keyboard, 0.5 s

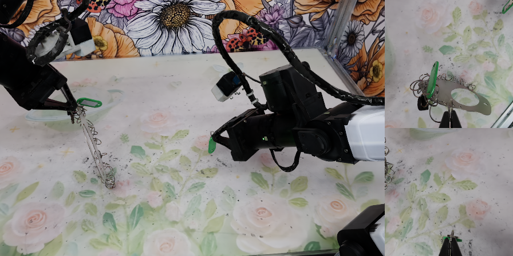R 45 411 386, -67 59 45, 65 18 74, 2. L -216 297 360, 33 89 31, 69 -1 -72, 3. Camera 512, -1 71 71, 100 2 0

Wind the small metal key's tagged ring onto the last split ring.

R> x2 L> d27 f8 w18 k2 e3 j2 x3
